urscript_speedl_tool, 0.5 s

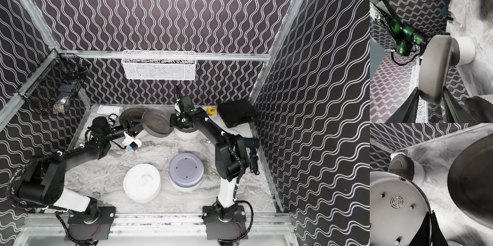R -47 718 565, -50 78 38, 87 46 19, 4. L -191 650 507, 89 6 46, -11 99 8, 42. Camera 885, 2 78 62, 100 -3 0

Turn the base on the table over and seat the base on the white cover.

speedl(in_tool([0.004, 0.002, -0.007, 0.00, 0.01, 0.00]), a=5) # right
rq_move(163) # right
speedl(in_tool([0.001, 0.001, 0.000, 0.01, -0.01, 0.01]), a=5) # left
rq_move(182) # left
